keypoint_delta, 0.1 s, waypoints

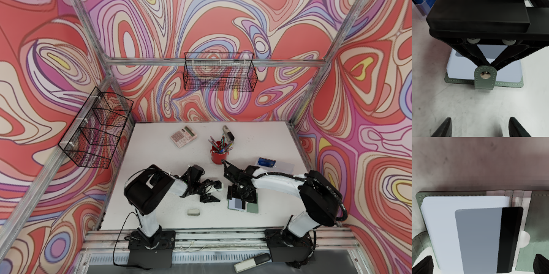R 175 852 294, 0 100 -3, 99 0 -16, 89. L 68 860 317, 84 54 -8, -7 -3 -100, 50. Camera 888, 0 77 63, 100 -1 0

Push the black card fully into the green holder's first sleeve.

R492497502495499505504500501 L501500500499501496499501505
